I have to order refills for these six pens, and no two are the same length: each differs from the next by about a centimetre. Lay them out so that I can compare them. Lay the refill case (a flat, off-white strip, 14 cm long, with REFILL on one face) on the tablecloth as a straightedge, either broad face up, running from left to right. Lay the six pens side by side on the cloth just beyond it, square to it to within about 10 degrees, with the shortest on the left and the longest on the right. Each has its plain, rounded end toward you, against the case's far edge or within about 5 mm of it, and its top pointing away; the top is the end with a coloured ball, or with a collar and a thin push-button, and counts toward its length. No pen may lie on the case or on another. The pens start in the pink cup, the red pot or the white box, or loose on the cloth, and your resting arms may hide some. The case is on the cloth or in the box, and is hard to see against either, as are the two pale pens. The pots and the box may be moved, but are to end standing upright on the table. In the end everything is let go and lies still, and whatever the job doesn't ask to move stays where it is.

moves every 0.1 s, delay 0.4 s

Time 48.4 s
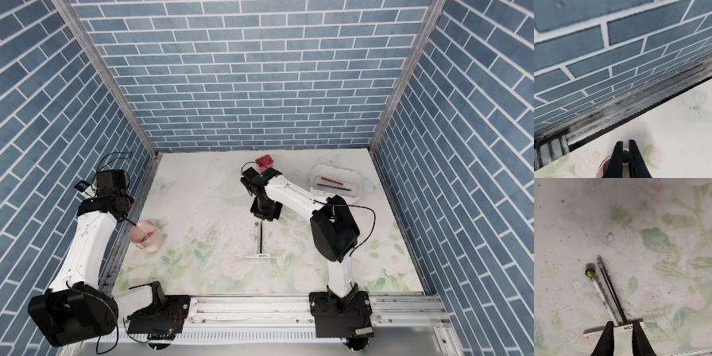C552 R494696352498600504596503472015 L361665348434566535544497590008

R527503514502515497500 L525496528502510495500
R527503515502515497500 L526495529503510495500
R531503517503517497500 L532495536503512494500
R525503514503514497500 L527496529503510495500
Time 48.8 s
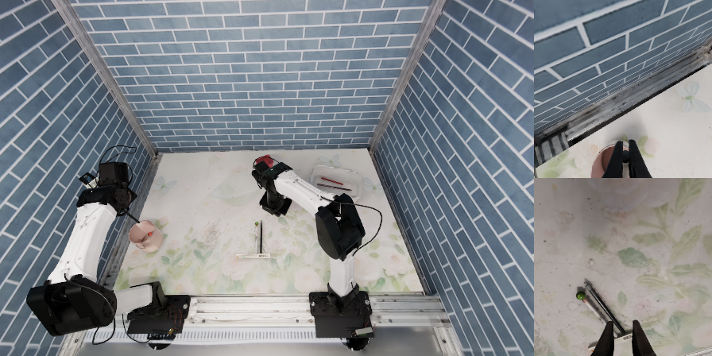C552 R503695357500600505590503456015 L364662351438570535549499587008

R526502515503515497505 L528497526502509495500
R526502516503515497505 L532498526502509494500
R530502519503517497500 L539499530501511493500
R525502517503514497500 L531499523501509494500
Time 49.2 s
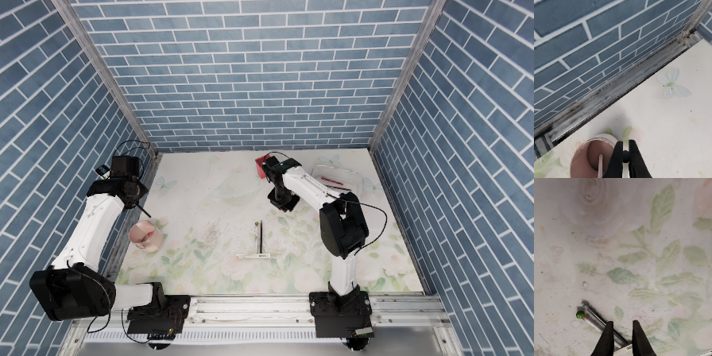C552 R511695363501600506581502441015 L373664361447574541560499580008

R524501519503515497500 L531501520500508494500
R524501521503516497500 L534501520500509494500
R527501523503517497500 L542502524499511493500
R524506518502514497500 L534501519500508494500
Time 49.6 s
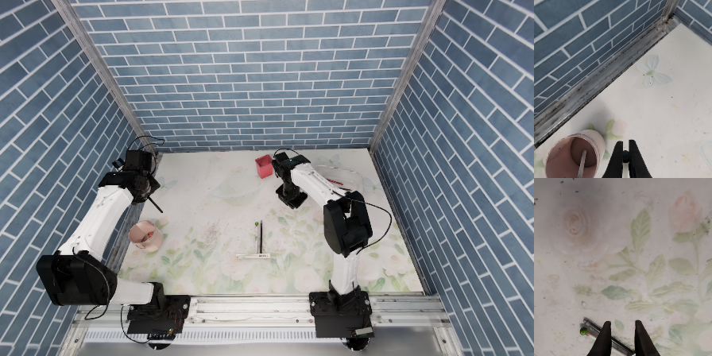C552 R518695366503600506573502432020 L382666367454577545568498574008

R525510518500515496500 L534502515499507494500
R525511519500516496500 L537503513498508494500
R528511522500518496500 L545505515497510493500
R524510517500514496500 L536503512498508494500
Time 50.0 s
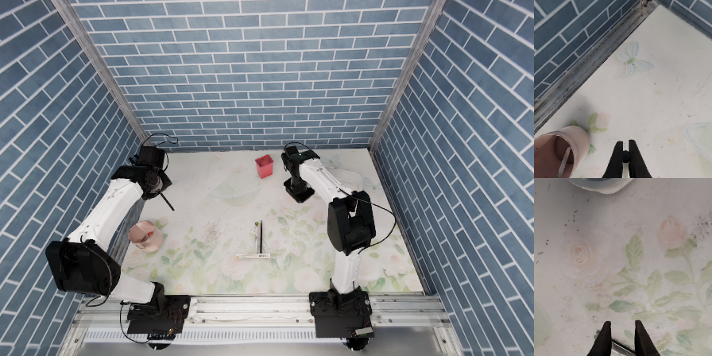C552 R526692373503599510561506421020 L393669374464581546576497565008

R526510517500515496506 L536505510497507494500
R526510518500515496506 L538504509497507494500
R529510522500518496500 L545506511496509493500
R525511517499515496500 L537505508497507494500
